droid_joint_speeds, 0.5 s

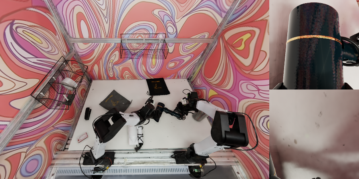R joints -9 95 55 -37 -25 24, 327 -285 46, 28 39 -88, -44 -76 -48, 0. L joints -53 116 61 20 8 -45, 302 -125 52, 40 -72 -56, -36 -69 63, 64. Camera -60 62 799, 64 0 -77, -1 -100 -1

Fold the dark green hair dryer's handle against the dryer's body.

[0.00, 0.00, 0.00, 0.00, 0.00, 0.00, 1.00, -0.01, 0.00, -0.01, 0.01, 0.00, 0.00, 0.46]
